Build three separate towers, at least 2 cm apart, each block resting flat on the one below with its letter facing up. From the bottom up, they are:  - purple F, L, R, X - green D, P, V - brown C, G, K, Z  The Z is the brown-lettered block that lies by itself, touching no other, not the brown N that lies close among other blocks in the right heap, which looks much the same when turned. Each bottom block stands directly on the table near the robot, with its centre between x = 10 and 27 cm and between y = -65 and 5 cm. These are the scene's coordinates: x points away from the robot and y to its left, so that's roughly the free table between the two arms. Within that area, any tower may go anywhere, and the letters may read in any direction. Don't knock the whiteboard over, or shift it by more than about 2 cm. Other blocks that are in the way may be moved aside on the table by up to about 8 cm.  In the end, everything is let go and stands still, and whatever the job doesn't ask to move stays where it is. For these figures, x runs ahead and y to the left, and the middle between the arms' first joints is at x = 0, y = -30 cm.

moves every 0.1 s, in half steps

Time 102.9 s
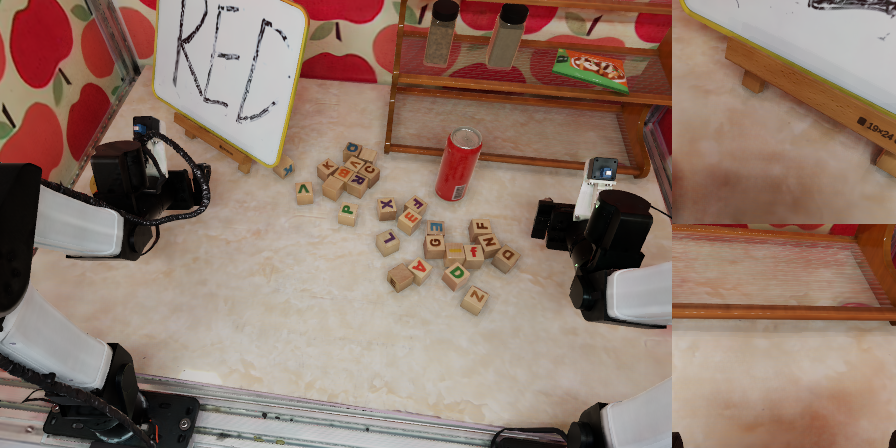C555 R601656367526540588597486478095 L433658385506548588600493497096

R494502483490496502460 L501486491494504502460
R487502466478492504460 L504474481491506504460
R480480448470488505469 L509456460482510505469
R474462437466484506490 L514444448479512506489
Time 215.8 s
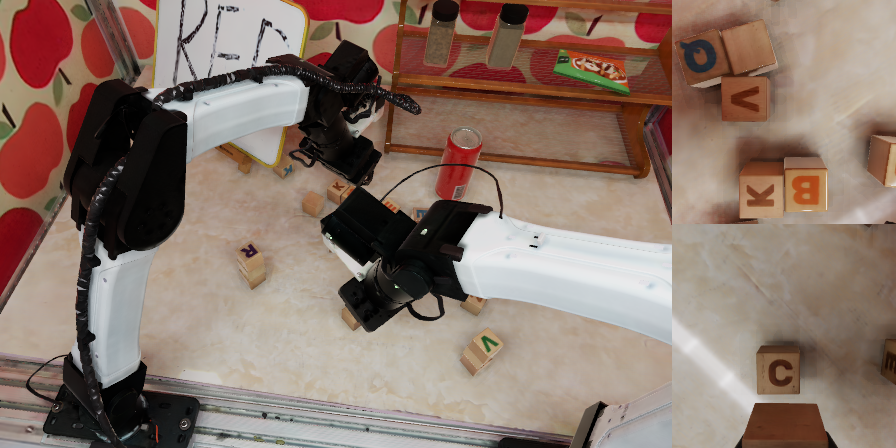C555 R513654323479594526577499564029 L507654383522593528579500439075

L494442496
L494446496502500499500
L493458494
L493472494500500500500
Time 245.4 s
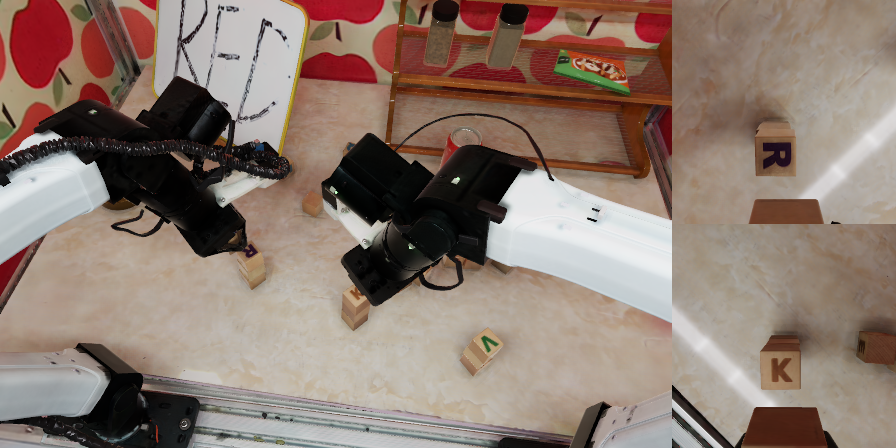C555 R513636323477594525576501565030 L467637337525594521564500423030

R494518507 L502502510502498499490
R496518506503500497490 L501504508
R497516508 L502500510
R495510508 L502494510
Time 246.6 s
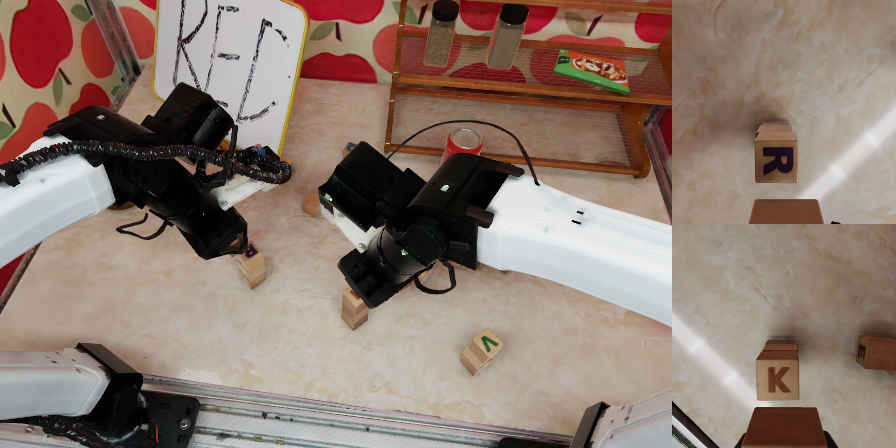C555 R513638323478594527576499565030 L467639337525595520564500423030

L501490504
L501492504
L501494502
hold
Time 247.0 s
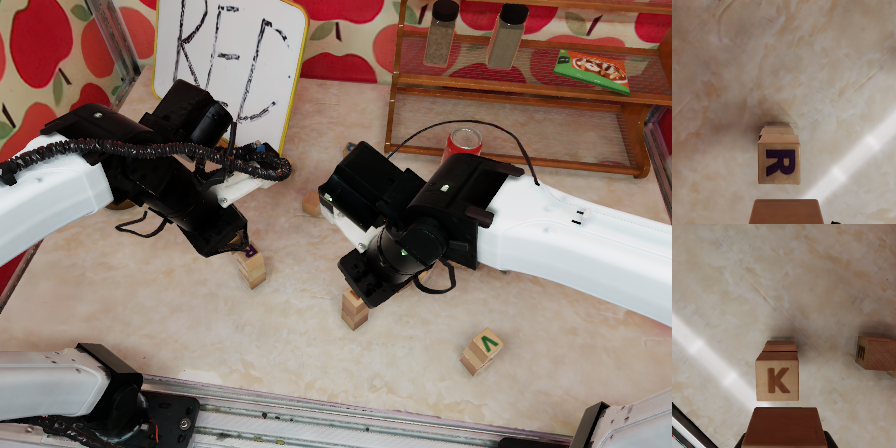C555 R513638323478594527576499565030 L467638338526594522564500423030

hold
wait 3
R486516508501498504490 L510516515502500499490
R472532517502498506490 L518530532506500498490
R472546517 L519546533
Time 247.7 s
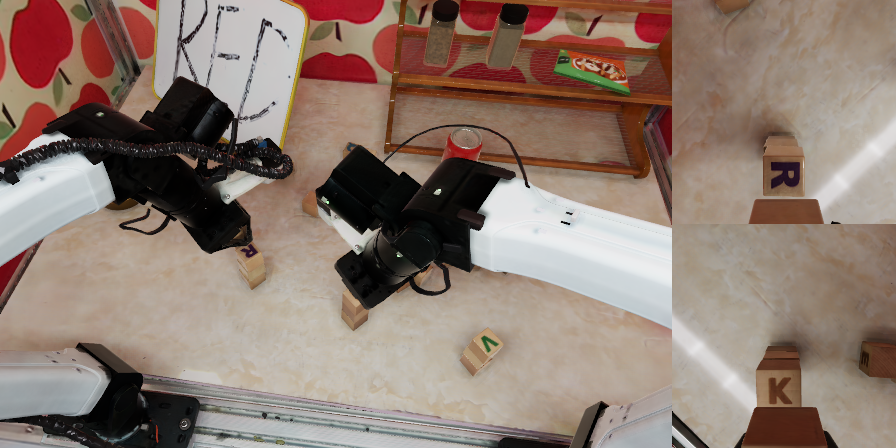C555 R511642324478594527576499565030 L469638340527593524564501423030

R475550514501498504490 L516562524498500501490
R485536506501498502490 L505562507493500505490
R492524501499498503490 L499552496491500505490
R494512500 L497536493493500505490
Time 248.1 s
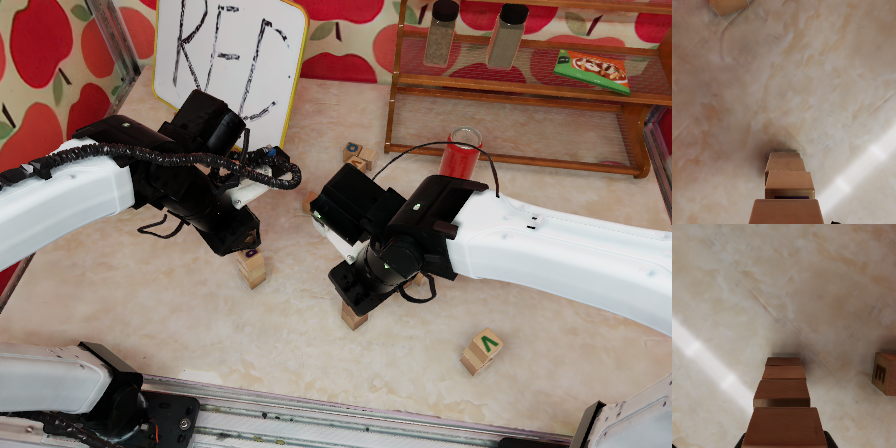C555 R510648325479594526576499565030 L470644342527594523564501423030

R496506501 L497528493494500502490
R496502501 L497524493
L497526493494500502490
L495524491493500505490
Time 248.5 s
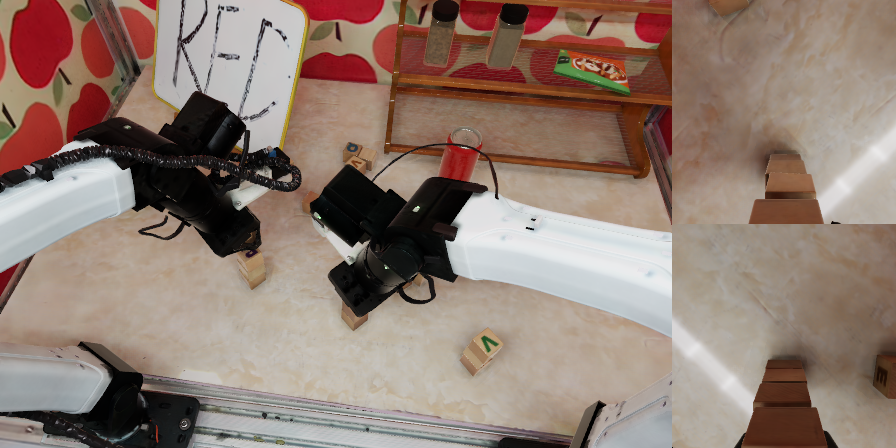C555 R510648325478594527576499565030 L470645342527593524564501424030

L495524491493500505490
R499506498 L495524493495500504490
R499510498 L498524494
R499510498500498500517 L499516498498500501516
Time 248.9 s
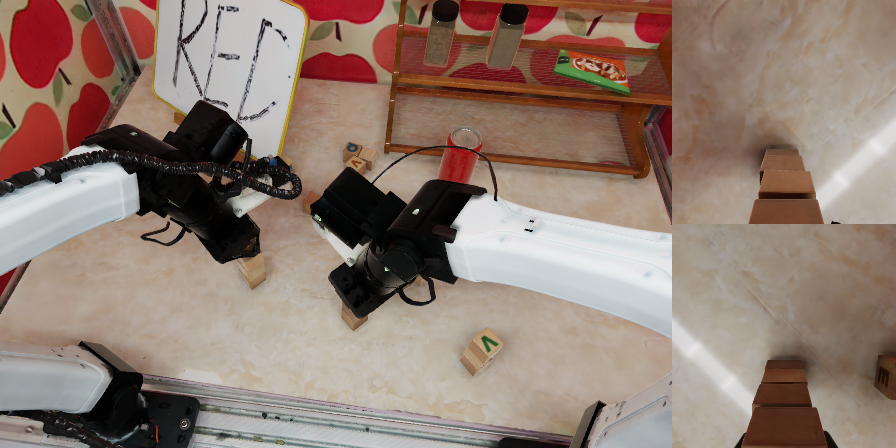C555 R510649325478594527576499565031 L469648341525594521564500424031

R497504499500498500517 L502508499500500500516
R496500500500498500513 L503502501500500500513
hold
hold
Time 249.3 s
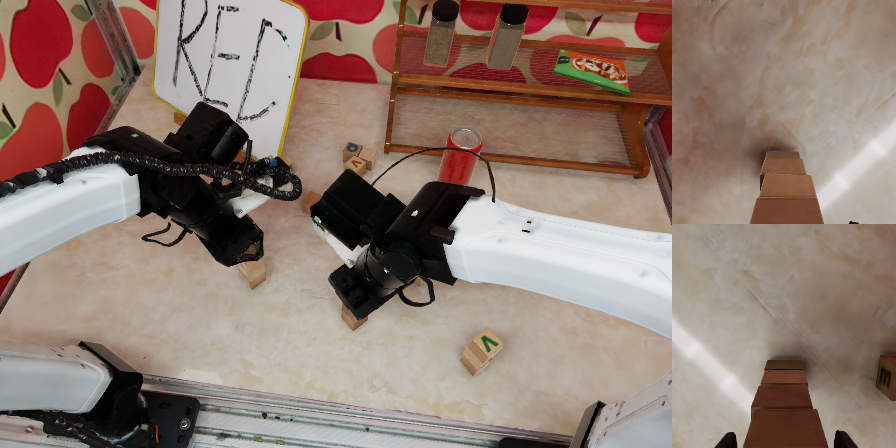C555 R510650325478594526576499565045 L470649342525594522565500424045

hold
R498486501 L501490497
R498472501 L499478498
R504444499 L498458494496502501500
R507418495501500504500 L496440491
R510414492500500500500 L496424491
